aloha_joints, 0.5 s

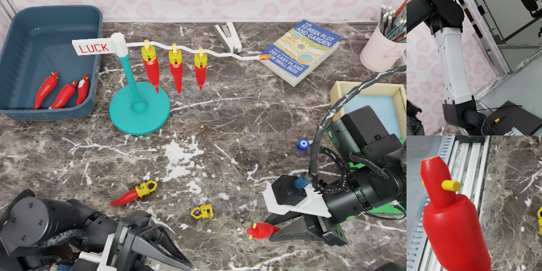R joints 24 62 52 -72 -53 -66, 101 -109 196, -27 76 -59, 96 18 -21, 18. L joints -51 50 11 56 65 15, 23 37 260, -43 -89 13, -81 32 -49, 38. Camera -2 3 716, 46 1 -89, 1 -100 0
[-0.883, 0.874, 0.195, 0.979, 1.129, 0.254, 0.43, 0.417, 1.080, 0.903, -1.258, -0.922, -1.149, 0.20]

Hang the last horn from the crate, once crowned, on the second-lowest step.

[-0.883, 0.874, 0.196, 0.979, 1.129, 0.254, 0.42, 0.709, 1.026, 0.888, -0.994, -1.031, -0.972, 0.00]
